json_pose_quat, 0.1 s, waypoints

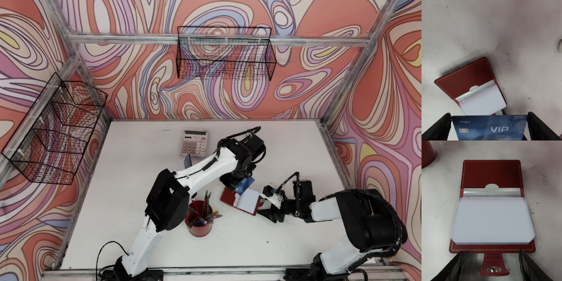R 266 -162 13, 33 73 -60, 91 -42 0, 61. L 333 -58 113, 23 -9 -97, 67 -71 23, 85. Camera -115 59 891, 63 -2 -77, -1 -100 1
{"right": {"position": [0.266, -0.162, 0.013], "rotation": [0.242, -0.753, -0.483, -0.375], "gripper": 0.061}, "left": {"position": [0.333, -0.058, 0.113], "rotation": [0.088, 0.920, 0.372, 0.090], "gripper": 0.085}}

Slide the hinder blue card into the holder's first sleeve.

{"right": {"rotation": [0.242, -0.753, -0.484, -0.374], "gripper": 0.060}, "left": {"position": [0.324, -0.037, 0.067], "rotation": [-0.002, 0.863, 0.504, 0.028], "gripper": 0.081}}
